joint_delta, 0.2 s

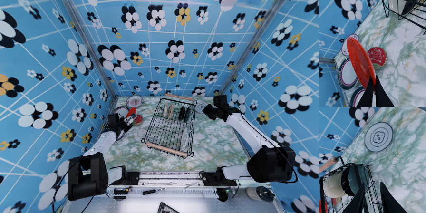R joints 4 85 70 -36 0 46, 402 -273 189, 61 5 -79, -52 -73 -45, 31. L joints 10 77 39 -6 22 54, 359 301 120, 71 -26 -65, -63 -66 -42, 6. Camera -47 67 798, 64 1 -77, 1 -100 0

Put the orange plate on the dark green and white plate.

R588489551337603514501 L510451465481409551494
